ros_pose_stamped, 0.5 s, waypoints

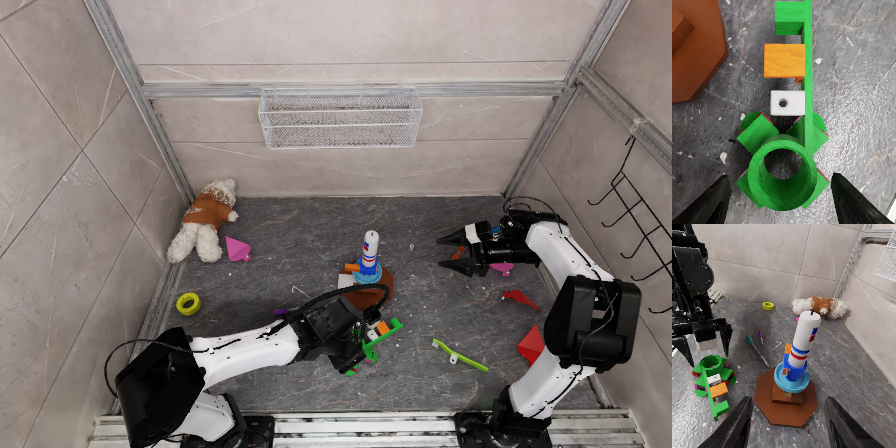R 327 -190 252, 12 97 -19, 98 -8 17, 53. L 180 27 73, 24 -43 -87, -87 -49 0, 73. Camera -122 67 897, 64 -1 -77, -1 -100 0
right_pose: {position: {x: 0.3273, y: -0.1898, z: 0.2521}, orientation: {x: -0.531, y: -0.562, z: -0.509, w: 0.379}}
right_gripper: {position: 0.0531}
left_pose: {position: {x: 0.1802, y: 0.0269, z: 0.0735}, orientation: {x: 0.833, y: -0.491, z: 0.221, w: 0.128}}
left_gripper: {position: 0.0728}

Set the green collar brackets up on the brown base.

right_pose: {position: {x: 0.3276, y: -0.1900, z: 0.2521}, orientation: {x: -0.530, y: -0.562, z: -0.510, w: 0.378}}
right_gripper: {position: 0.0517}
left_pose: {position: {x: 0.1846, y: 0.0185, z: 0.0464}, orientation: {x: 0.833, y: -0.491, z: 0.221, w: 0.131}}
left_gripper: {position: 0.0736}
